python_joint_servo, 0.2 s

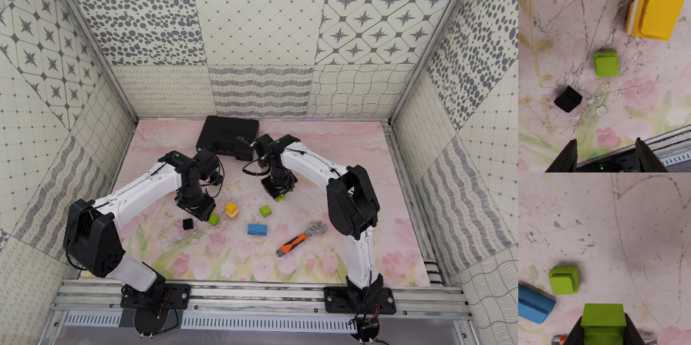R joints 37 117 98 -71 1 4, 313 -69 81, 0 0 -100, 53 -85 0, 31. L joints -31 87 70 -75 -2 1, 217 180 119, -4 2 -100, -53 -85 0, 52. Camera -160 -33 898, 57 3 -82, 2 -100 -2
right.servo_j([0.647, 2.034, 1.706, -1.231, 0.009, 0.078])
right.gripper.move(0.031)
left.servo_j([-0.536, 1.527, 1.227, -1.307, -0.029, 0.016])
left.gripper.move(0.052)

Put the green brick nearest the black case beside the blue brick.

right.servo_j([0.710, 2.087, 1.800, -1.283, 0.011, 0.126])
right.gripper.move(0.000)
